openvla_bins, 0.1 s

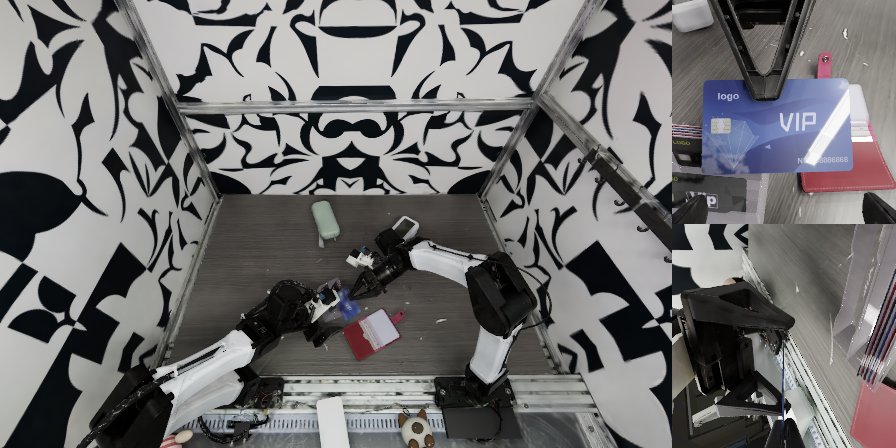R 48 206 812, -80 59 9, 39 41 82, 0. L -14 256 807, 75 7 65, 43 69 -58, 90. Camera 896, 0 -62 -78

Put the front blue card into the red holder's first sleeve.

128 128 128 128 128 128 1 128 128 128 127 128 128 255
